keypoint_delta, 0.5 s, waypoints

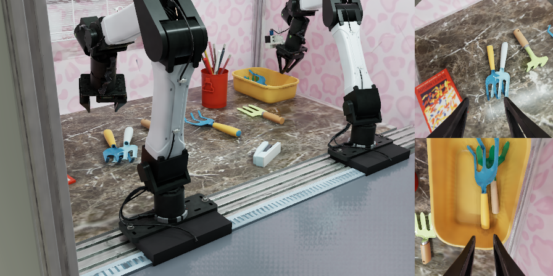R 279 453 1662, -18 97 19, 74 1 67, 31. L -256 408 1129, -18 84 52, 97 6 24, 58. Camera 562, 0 40 92, 100 -1 0

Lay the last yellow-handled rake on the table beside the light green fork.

R457568519526504523515490520 L500500500496500499504500501
